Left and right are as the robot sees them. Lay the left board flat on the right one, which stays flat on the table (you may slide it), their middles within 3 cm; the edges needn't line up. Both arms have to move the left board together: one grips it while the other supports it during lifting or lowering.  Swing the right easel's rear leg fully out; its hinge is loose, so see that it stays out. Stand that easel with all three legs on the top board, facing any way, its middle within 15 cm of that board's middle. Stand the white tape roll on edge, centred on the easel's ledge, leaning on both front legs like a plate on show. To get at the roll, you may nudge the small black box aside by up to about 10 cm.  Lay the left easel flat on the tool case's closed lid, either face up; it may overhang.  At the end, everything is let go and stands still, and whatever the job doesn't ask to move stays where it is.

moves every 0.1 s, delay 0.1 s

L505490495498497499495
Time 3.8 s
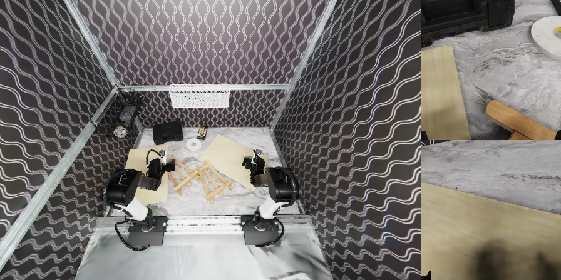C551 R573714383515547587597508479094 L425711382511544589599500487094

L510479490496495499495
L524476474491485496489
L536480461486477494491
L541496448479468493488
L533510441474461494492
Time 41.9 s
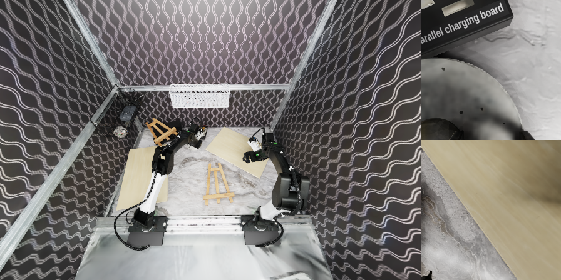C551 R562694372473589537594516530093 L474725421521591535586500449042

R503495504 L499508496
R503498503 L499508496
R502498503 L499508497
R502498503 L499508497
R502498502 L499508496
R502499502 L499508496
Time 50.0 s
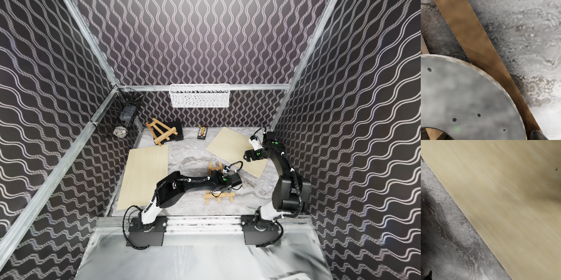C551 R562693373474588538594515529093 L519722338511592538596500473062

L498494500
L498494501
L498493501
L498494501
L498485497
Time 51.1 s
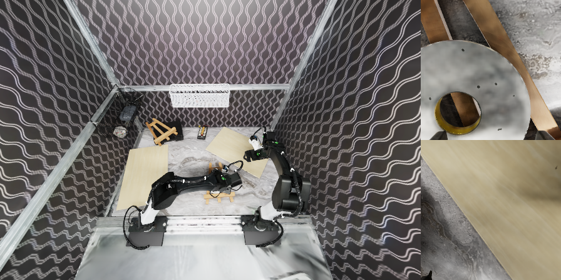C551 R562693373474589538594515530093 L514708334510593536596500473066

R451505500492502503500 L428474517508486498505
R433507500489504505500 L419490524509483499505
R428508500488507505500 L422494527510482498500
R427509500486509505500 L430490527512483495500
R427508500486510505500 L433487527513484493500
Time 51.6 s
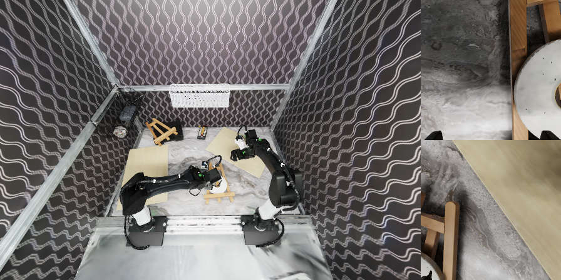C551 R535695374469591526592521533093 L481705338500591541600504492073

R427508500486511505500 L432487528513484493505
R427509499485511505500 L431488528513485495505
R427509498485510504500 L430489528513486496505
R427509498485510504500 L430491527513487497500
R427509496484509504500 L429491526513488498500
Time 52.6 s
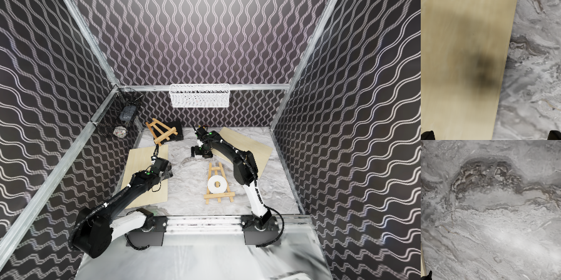C551 R472704377460592503591539516093 L416703352481583553591494541085

R484522490490505500500 L435490528512495499500
R493512494493504500500 L435489530513496500500
R498503497496503501500 L434488532513496500505
R498500498497502501500 L433489533513496501505
R498501497497502501500 L431486535514495502505
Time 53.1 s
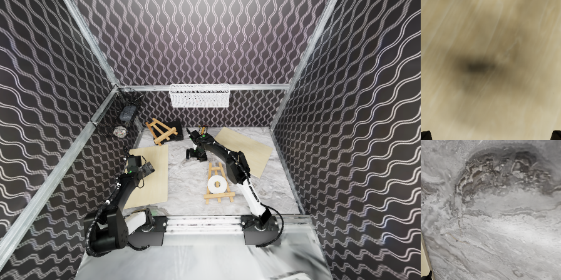C551 R469709375461592498591539511093 L386706356474581552581489558090

R499501498497502501500 L429479539517495503500
R499503497 L434481538517497505500
R500503498 L440487535515498505500
R500503498 L453498531513501506500
R501503499 L460505528511503506500
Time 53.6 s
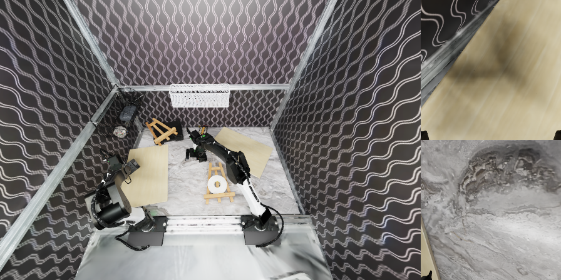C551 R468709375460591496591540509093 L362710362469579554573483566093

R501503499 L469503524510504507500
R501502500 L474498522510504507500
R501502499 L480487521510503508500
R501502499 L484482519510503508500
L487481517509503507500
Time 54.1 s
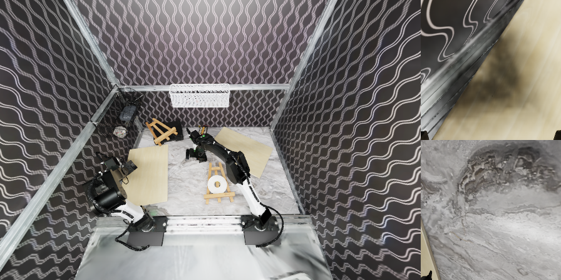C551 R468709375460591496591540508093 L356716365470577556574482565093

L489482515508502506500
L489484514507502506500
L490484513506502506500
L491486511506501505500
L494491507504501503500
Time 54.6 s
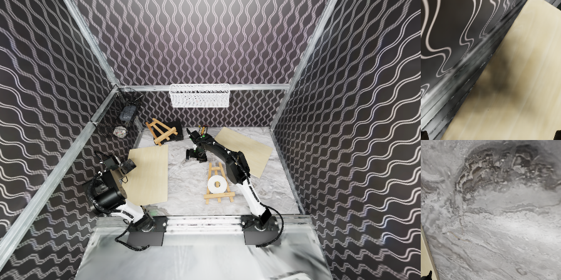C551 R469710374460592496591540508093 L354713368467573560576482563093

L497496503
hold
R500498501
R500498501
hold
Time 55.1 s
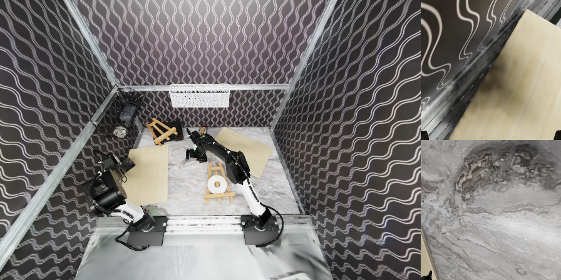C551 R469710374460592495591540508093 L353711369467571562576482562093

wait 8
R496504501 L501508499
R493508502 L501515499
R488519502 L500524499
R484530501 L501530499
R485535500 L502528498
R489535499 L501521498
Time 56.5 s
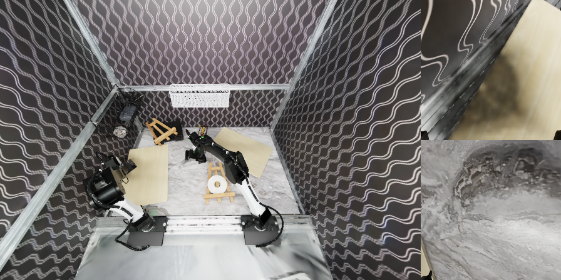C551 R466715374460591496591540508093 L354721368468573560576482562093

R495533499 L500510500
R498530501501500499500 L499506501
R498525501 L500505499
R498521501 L502506497
R497514501 L503506496
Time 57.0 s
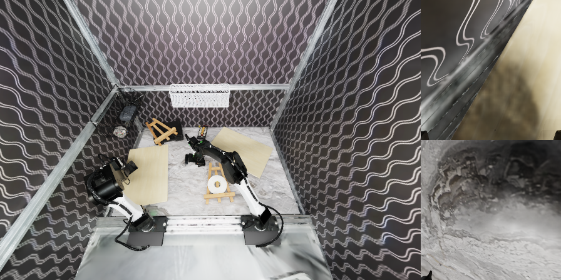C551 R465723374460592495591540508093 L353723369467571562576482562093

R497509501 L503505496
R496506501 L503506496
R495503501 L503505496
R493500501501500500500 L503506495
R493498501 L503505496
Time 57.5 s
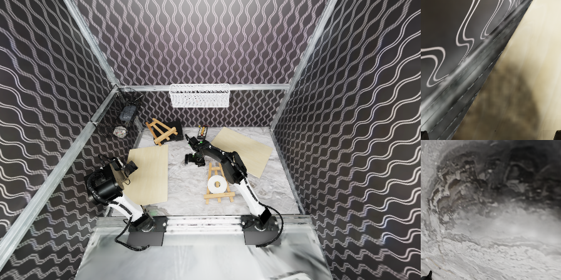C551 R464723374460591496591540508093 L353723369467571562576482562093

R495499499 L502503497
R496501500
R498504498
R499504498
R499504498
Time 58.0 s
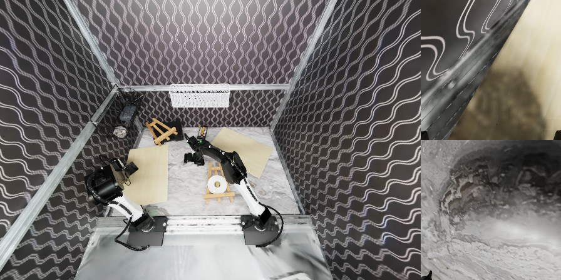C551 R464722375459591497591541508093 L354724368467571562576482562093

R499504498
R499504499
R499503499
hold
hold
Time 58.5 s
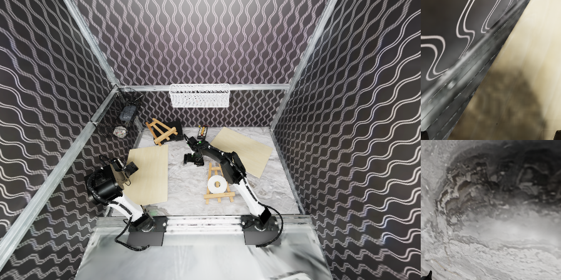C551 R463723374460592496591540508093 L354724368467571562576482562093

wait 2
L502499501
L504499501
L509499502500500499500
L513498503
L516497503500501499500
L521497504500502498500
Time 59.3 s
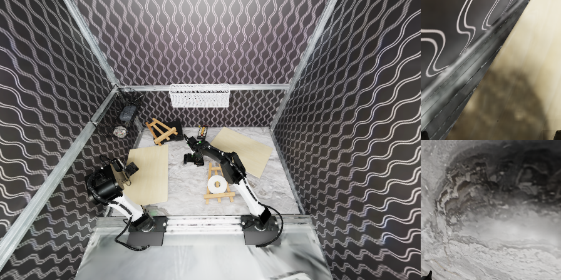C551 R463723374460592496591540508093 L355724368467572561576482563093

L527498504499504496500
L531499504498506494500
L536499502495509492500
L541500501493512490500
L546500500491515489500
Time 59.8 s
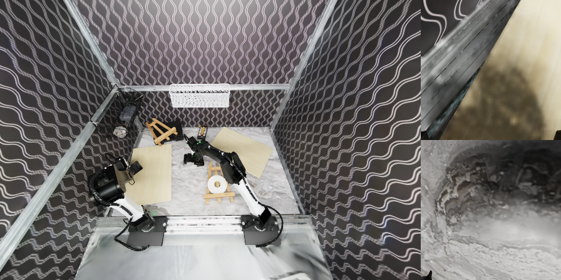C551 R463723374460592496591540508093 L364724370473574562579481558093

L549501500490517488500
L551501500489519488500
L553501499488520489500
L554501498487521489500
L554500497487522489500
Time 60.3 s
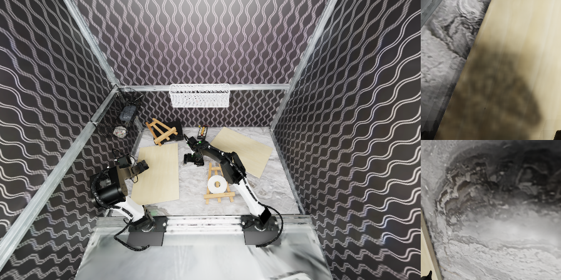C551 R463723374460592496591540508093 L378724371492582556587478544093

L553499497487521489500
L551498497487521489500
L551498498487521490500
L551500496487521490500
L551501495487521489500
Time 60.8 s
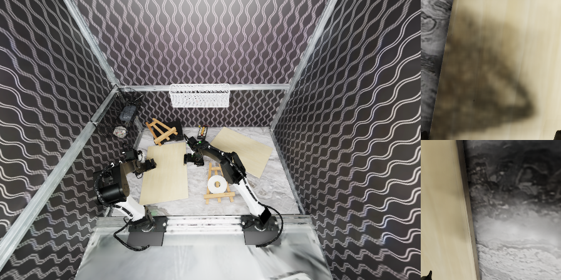C551 R463723374460592496591540508093 L394723373511589544593475527093

L551501494487521489500
R498499500500500501500 L547500494487519489500
R496499500501499502500 L544500493488517489500
R492497499501499503500 L535500491491513490500
R488495499501498505500 L527500490493509490500
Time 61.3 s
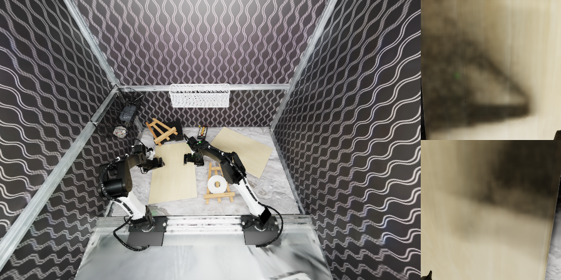C551 R463723374460592496591540508093 L408723374526592531594469511093

R488495499501498505500 L519500490494506492500
R489495499501498505500 L516500491495505493500
R490495500501499504500 L516500492495504493500
R490496500501499504500 L516500492495504493500
R490495500501499504500 L515500492495504493500
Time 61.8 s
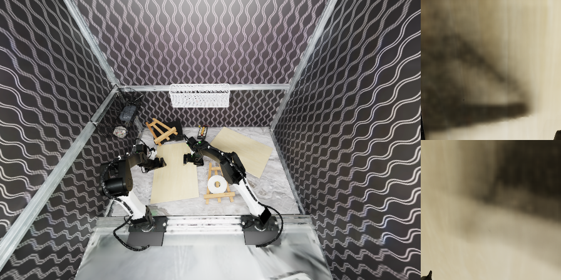C551 R463723374460591496591540509093 L409723373528591529594468510093

R490495500501499504500 L515500492496504493500
R490495500501499504500 L515500493496504494500
R490496500501499504500 L515500493497503494500
R490496500501499504500 L514500494497502494500
R491496500501499504500 L513500494498502494500
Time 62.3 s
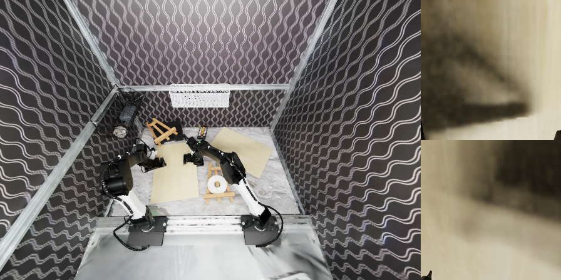C551 R462723374460591496591540509093 L409723373528592528594468509093

R491496500501499504500 L513500494498502494500
R490492500501498505500 L514500495498502493500
R489489499501497505500 L515500496498501493500
R486484499502495506500 L516499497498500491500
R484478498502494507500 L517498498498499490500
R483474498502494508500 L518497498498500488500
R482472498503494509500 L518496498499500486500
R482471497503494512500 L519495498499500485500
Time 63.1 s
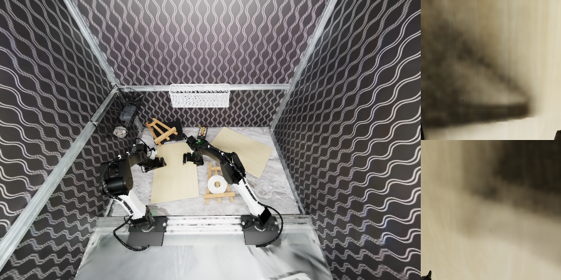C551 R462720374460592496591540509094 L409723374529592527594467510093

R482470497502494514500 L519494497500501484500
R483465497502494518500 L520494497500501484500
R483458496501493522500 L520493497500502483500
R483452496502493525500 L521493497500502483500
R482444497503493526500 L520493496500502484500
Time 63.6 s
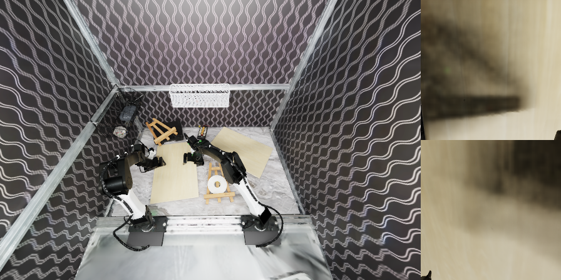C551 R463720373455589492589545508094 L409722374536589529591460512094

R481441499505494525500 L520493496500503485500
R480442500505494522500 L520493496500503485500
R479445499505494520500 L519493496500503486500
R478448497505494518500 L519493496500503486500
R478447497505494517500 L519493497500503487500
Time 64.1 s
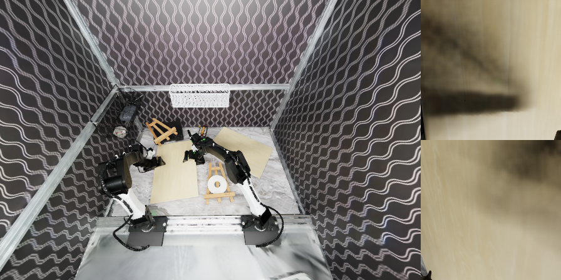C551 R463713374447585492584553507094 L408722374540587529589455512094

R477444496505494517500 L519493497500503487500
R477440496505494517500 L518492497500503487500
R476440495504494517500 L518492497500503487500
R477444494504494517500 L518492497500503487500
R478447493504494516500 L519492496501503488500
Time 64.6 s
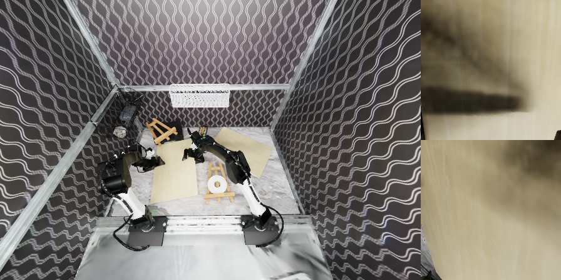C551 R462708375445583493583555508094 L408722374542586530587453512094

R480452492503494515500 L520492496501503487500
R480453491503494515500 L520492496500503487500
R480453491503495514500 L520492496501503487500
R480454491502495514500 L520492496501503487500
R481454491502495514500 L520492496500503488500
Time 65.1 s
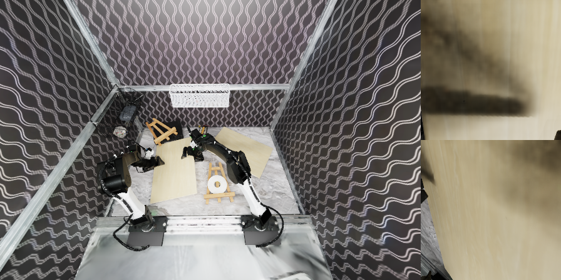C551 R461704375444582493582557508094 L407721374544585530586451512094

R481458491502494513500 L520492496500503488500
R483464490502494513500 L520492496500503488500
R483467489502494512500 L520492496500503489500
R484471489502494511500 L520492496500503489500
R484471490502494511500 L520492496500503489500
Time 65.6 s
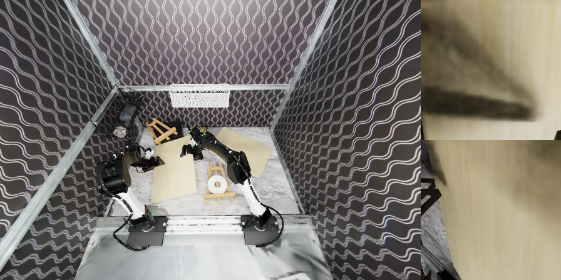C551 R460700375442581494581558508094 L407721374545584530586450511094

R484471490502494511500 L520492497500503489500
R484471489502494511500 L520492496500503489500
R484472490502494511500 L520492496500503489500
R484472490502494511500 L520492496500503489500
R487472487502495511500 L522491495500503488500
R489472485502495511500 L525490493500504488500
R494474480502497509500 L530488490501505487500
R498475477503498507500 L534486487501506487500
R502480474503499504500 L539486483501507488500
R505484476504500500500 L543487480501508489500
R507489479506502498500 L545487478501508489500
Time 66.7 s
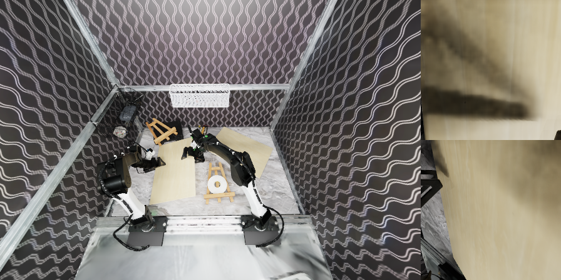C551 R464698368443582492582557505094 L412721371548583528585448508094

R508493480506502496500 L545487479500507489500
R508496480506502495500 L545487479500507488500
R507495482507502495500 L544487479499506488500
R507496481507503495500 L545487478499507488500
R508496480506503495500 L546487477499507488500
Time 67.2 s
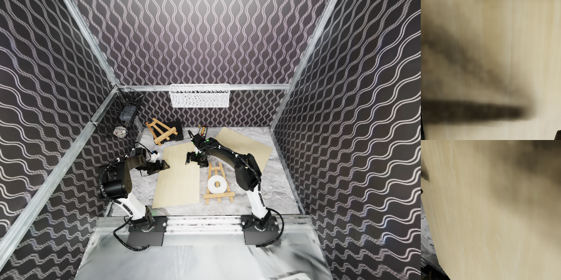C551 R472702360456590496590544501094 L420721366550582526585447502094

R507496482506503496500 L545487477499507488500
R506496484507502496500 L544487477499506488500
R502496489507502500500 L539488480498505488500
R499496494507501504500 L535489483498504488500
R494495500507500509500 L529490487498503488500
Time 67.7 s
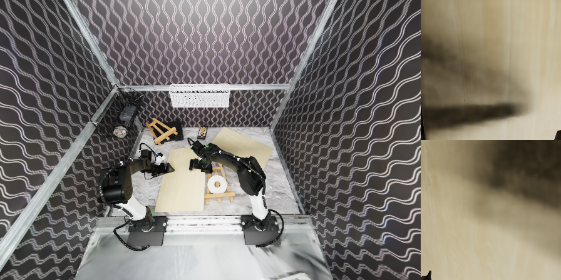C551 R478707351469595497595531497094 L427721361552582523585447498094

R500500500500500500500 L500500500500500500500
R500500500500500500500 L500500500500500500500
R508503500499501496500 L488501506502497504500
R513508498499501495500 L486501508503497505500
R518511499498502493500 L486501508503497506500
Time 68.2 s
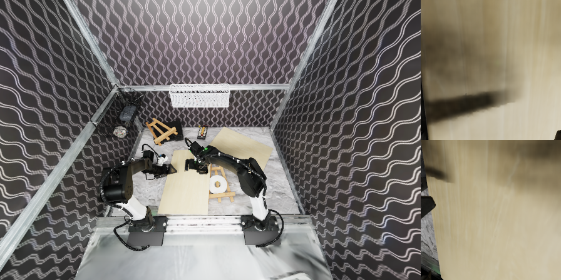C551 R469703351456590500590544503094 L433720359560578518580440496094

R521512500498503492500 L486502508503497506500
R522512500498503491500 L486502508503497507500
R523512501498503491500 L486502509503497507500
R522512500498503491500 L487502508503497507500
R520511499498502492500 L488501508503498506500
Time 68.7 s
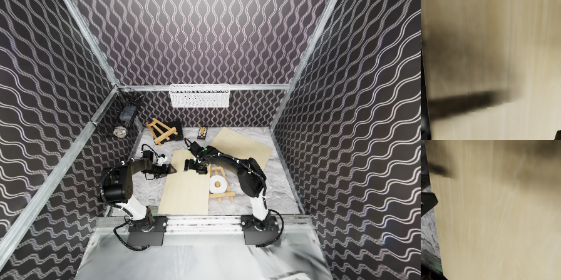C551 R470704351457590499590543502094 L432720359559579518580441497094

R515508500499502494500 L492501506503499505500
R509503500500501496500 L494501504502499504500
R503500500 L497500502
L498500502
R498498500 L498500501
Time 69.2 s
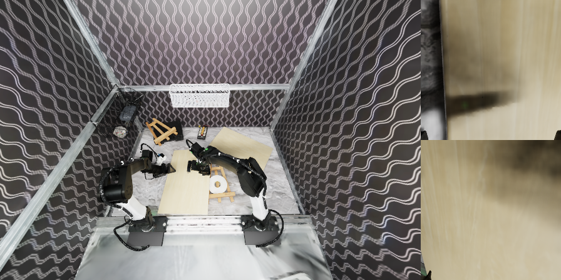C551 R474706351463593498593537499094 L430720360556580520582443498093

R498498500
R498498500
R498498500
R498498500
R498498501 L502499499
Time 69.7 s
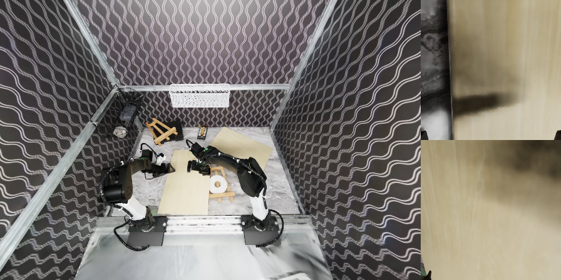C551 R474706351463593499593537499094 L429721361554581521584445497093

R498498501 L502499499
R498498501 L502499498
R498498501 L502499498
R499498501 L502499498
R499498501 L502499499
R499498501 L502499498
R499498501 L502500498
R505497504501501503500 L503499497500501498500
R511495508502503505500 L504499496500501497500
R523492513503505509500 L506498494499502496500
R532488518504507512500 L508496494500503494500
R533487520505507515494 L509495493500503493500
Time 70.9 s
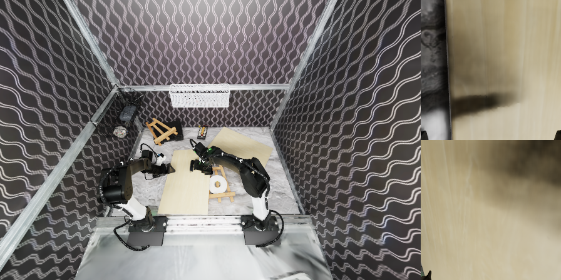C551 R482706354460591502591540496094 L430720360555581521583444497093

R529489520506505517494 L510495491499503493500
R521496516506502518491 L510495491499503493500
R516501514506500518494 L509496492499502493500
R507504511506498517492 L508497493499502493500
R501504510506498516495 L507498495499502493500
